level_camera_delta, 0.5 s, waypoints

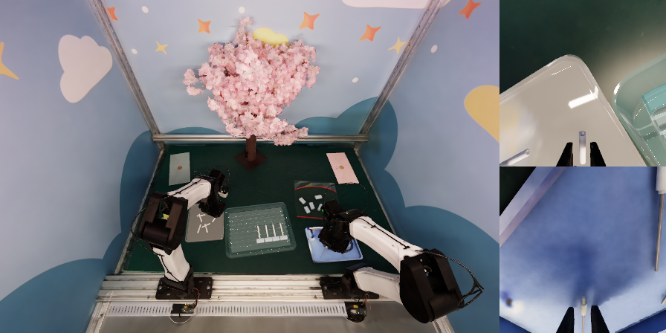R 325 860 279, 0 100 -1, 78 -1 -63, 17. L -157 856 416, 0 100 -1, 90 0 -43, 16. Camera 883, 0 77 63, 100 0 0

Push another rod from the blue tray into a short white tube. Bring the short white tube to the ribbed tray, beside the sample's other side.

R501506502501499499501 L501510497500499500501
